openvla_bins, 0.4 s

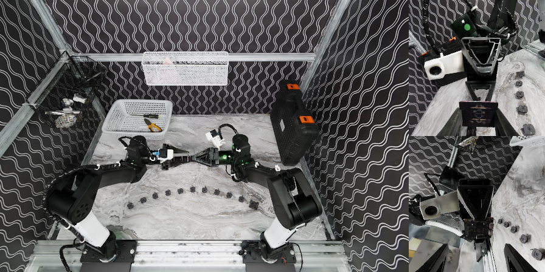R -32 91 780, -100 4 4, 5 24 97, 66. L -76 86 786, 100 0 3, 0 97 -24, 37. Camera 879, 0 -63 -78

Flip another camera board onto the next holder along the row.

119 129 128 128 126 128 182 130 128 129 129 129 128 87
